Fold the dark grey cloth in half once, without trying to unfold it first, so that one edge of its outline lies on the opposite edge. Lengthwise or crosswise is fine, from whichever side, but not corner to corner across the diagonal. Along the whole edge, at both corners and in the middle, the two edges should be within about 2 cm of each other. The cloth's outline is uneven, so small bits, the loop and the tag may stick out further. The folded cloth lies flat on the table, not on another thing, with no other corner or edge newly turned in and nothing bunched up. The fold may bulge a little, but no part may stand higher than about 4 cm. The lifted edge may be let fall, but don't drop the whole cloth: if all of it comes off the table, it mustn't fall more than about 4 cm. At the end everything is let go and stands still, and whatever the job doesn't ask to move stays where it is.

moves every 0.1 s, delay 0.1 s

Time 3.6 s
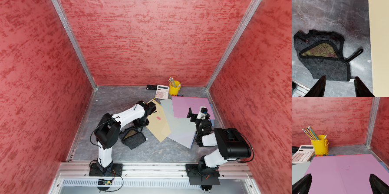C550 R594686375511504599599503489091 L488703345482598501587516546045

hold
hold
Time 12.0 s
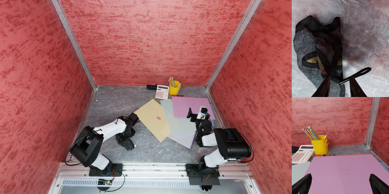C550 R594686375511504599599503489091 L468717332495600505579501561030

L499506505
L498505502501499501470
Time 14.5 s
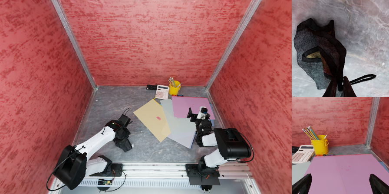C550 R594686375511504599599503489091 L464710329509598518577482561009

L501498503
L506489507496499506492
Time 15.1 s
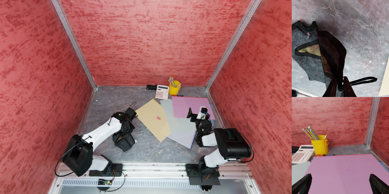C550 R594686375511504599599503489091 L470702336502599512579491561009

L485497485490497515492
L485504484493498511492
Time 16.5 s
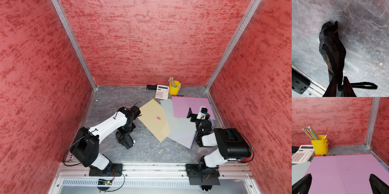C550 R594686375511504599599503489091 L467700333486599501578510562009

hold
hold
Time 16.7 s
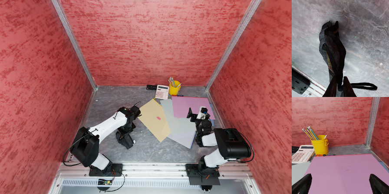C550 R594686375511504599599503489091 L467700333486599501578510562009

hold
hold
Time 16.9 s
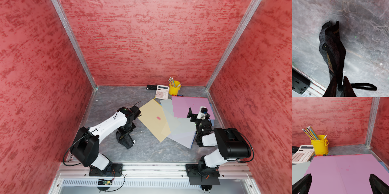C550 R594686375511504599599503489091 L467700333486599501578510562009

hold
hold
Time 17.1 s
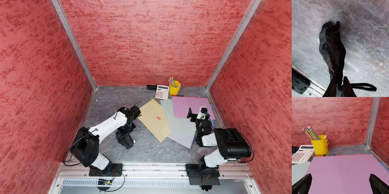C550 R594686375511504599599503489091 L467700333486599501578510562009

hold
hold
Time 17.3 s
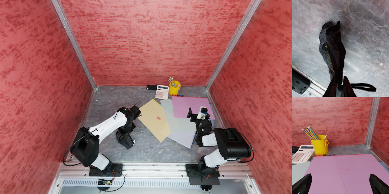C550 R594686375511504599599503489091 L467700333486599501578510562009

hold
hold
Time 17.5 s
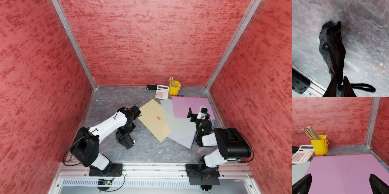C550 R594686375511504599599503489091 L467700333486599501578510562009

hold
hold
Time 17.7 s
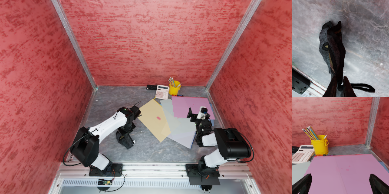C550 R594686375511504599599503489091 L467700333486599501578510562009

hold
hold
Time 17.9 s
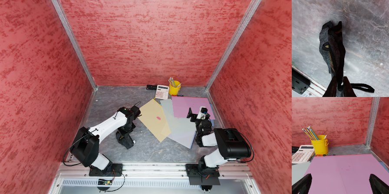C550 R594686375511504599599503489091 L467700333486599501578510562009

hold
hold
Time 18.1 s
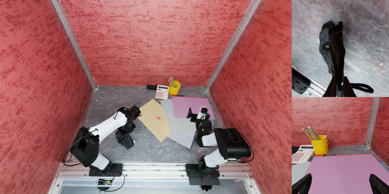C550 R594686375511504599599503489091 L467700333486599501578510562009

hold
hold
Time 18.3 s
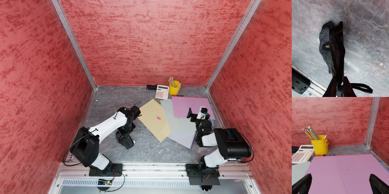C550 R594686375511504599599503489091 L467700333486599501578510562009

hold
hold
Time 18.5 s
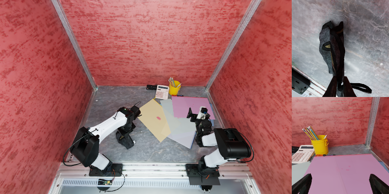C550 R594686375511504599599503489091 L467700333486599501578510562009

hold
hold
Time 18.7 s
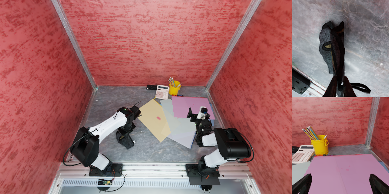C550 R594686375511504599599503489091 L467700333486599501578510562009

hold
hold
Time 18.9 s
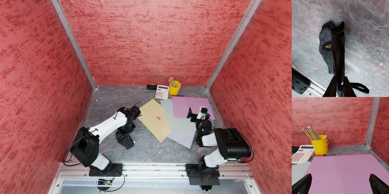C550 R594686375511504599599503489091 L467700333486599501578510562009

hold
hold
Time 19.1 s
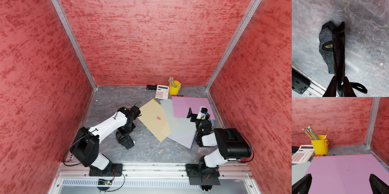C550 R594686375511504599599503489091 L467700333486599501578510562009

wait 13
L499500499505501493492
L498499498510503487492
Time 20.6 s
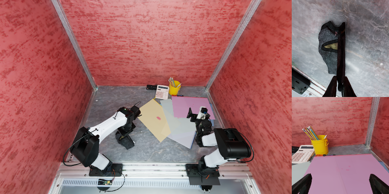C550 R594686375511504599599503489091 L467700333486599501578510562009

L498498498515505481492
L501494504519505477492
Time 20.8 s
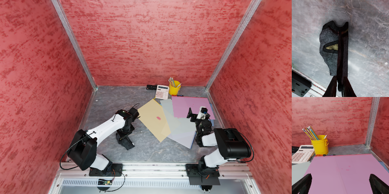C550 R594686375511504599599503489091 L465702330491600503579505561009

L504496508520506475492
L505499509519507475492
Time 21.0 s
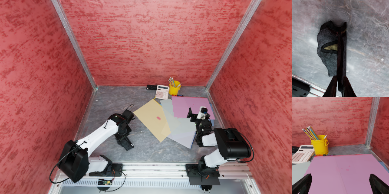C550 R594686375511504599599503489091 L463702329501599511580492560009

L506500510519508474492
L507498510520509474492
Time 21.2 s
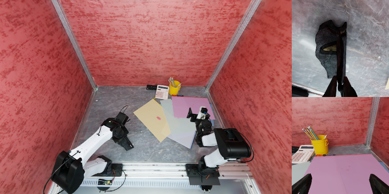C550 R594686375511504599599503489091 L462704327512598518579480558009

L507497511521509473492
L507496511522510473492
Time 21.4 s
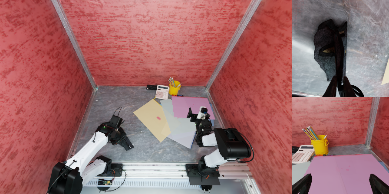C550 R594686375511504599599503489091 L460706327523594524576467556009

L507496511522511473492
L507496511523512473492
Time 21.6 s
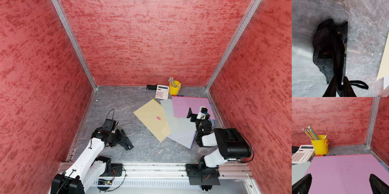C550 R594686375511504599599503489091 L459708326534589530571455554009

L507494511523513474492
L508492511523513477492
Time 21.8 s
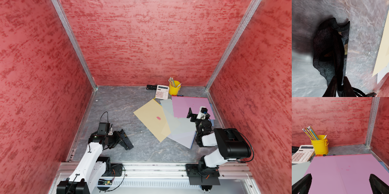C550 R594686375511504599599503489091 L457710326545582535565443550009

L508491509521512481492
L507491508519512484492
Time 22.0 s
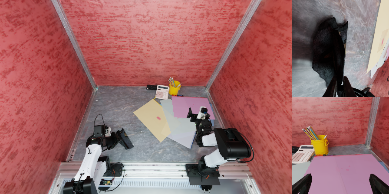C550 R594686375511504599599503489091 L457711327554574540560433544009

L505492507517510485492
L503493506516509486492
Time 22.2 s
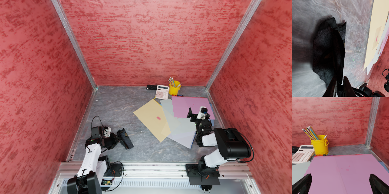C550 R594686375511504599599503489091 L457711327560568542556426539009

L502495505516508487492
L502495504515506490492
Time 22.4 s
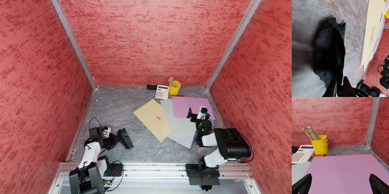C550 R594686375511504599599503489091 L456712327566562543551421535009

L503493504513505494492
L503492504511504497492
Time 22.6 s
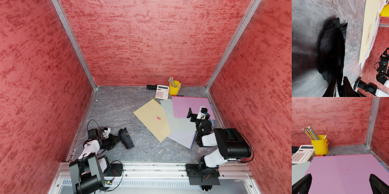C550 R594686375511504599599503489091 L456713327570557543547418532009

L502490506509503498492
L501490506508502498492
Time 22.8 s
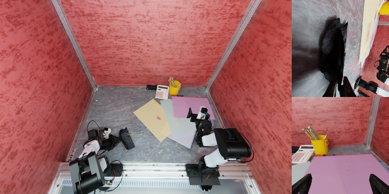C550 R594686375511504599599503489091 L457713326571556543548417529009

L501491506507501498492
L500492506506501498492
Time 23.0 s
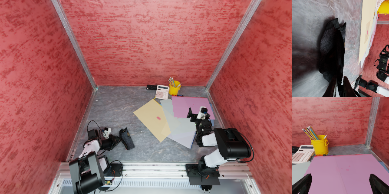C550 R594686375511504599599503489091 L457713327572555543547416527009

L500494505505500499492
L499496504503500500492
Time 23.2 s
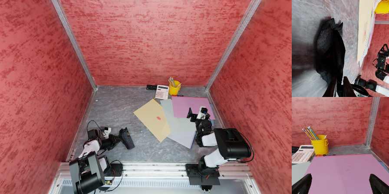C550 R594686375511504599599503489091 L457712327573553544546415525009

L499497503
L500499501
